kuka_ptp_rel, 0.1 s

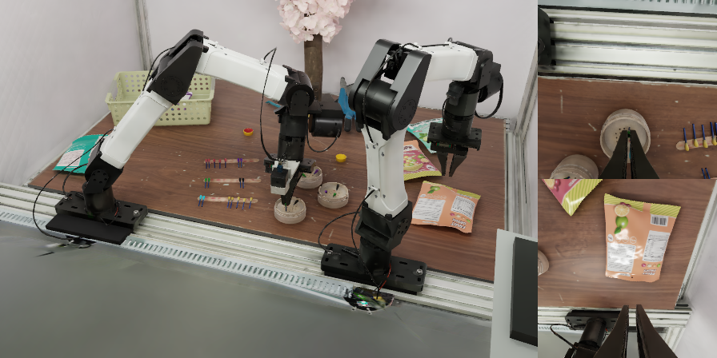R joints -29 79 65 -74 -1 -30, 204 -415 139, 4 1 -100, 1 -100 -1, 11. L joints -68 129 106 -73 17 111, 111 -93 57, -32 -1 -95, -5 100 1, 4. Camera -916 -390 828, 79 26 -56, 31 -95 0

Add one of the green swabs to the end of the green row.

L: PTP_REL {A1 0.01, A2 0.10, A3 0.10, A4 -0.04, A5 0.01, A6 0.01}
L: GRIP(1.6)
